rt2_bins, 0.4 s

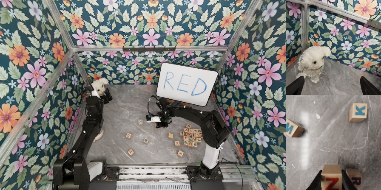R 288 -40 73, -3 37 -93, 100 3 -2, 28. L 406 330 300, 98 14 -13, 17 -94 28, 93. Camera -122 63 907, 64 0 -77, -1 -100 0

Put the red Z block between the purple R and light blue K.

0 154 147 114 128 129 124 212 128 128 128 128 128 128 0
